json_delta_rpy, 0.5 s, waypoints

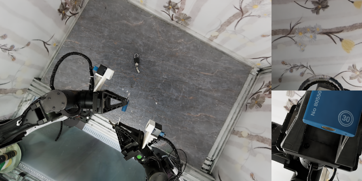R 124 28 412, 35 91 21, 40 5 -92, 17. L 207 54 430, 43 -90 1, -12 -4 99, 37. Camera 234 31 920, 5 2 -100, 48 -87 1

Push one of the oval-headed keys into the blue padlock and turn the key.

{"right": {"position": {"x": 11.5, "y": 1.5, "z": 10.1}, "rotation": {"roll": -1.5, "pitch": 1.4, "yaw": -2.4}, "grip": 0.00}, "left": {"position": {"x": 0.0, "y": 0.0, "z": 0.6}, "grip": 0.26}}
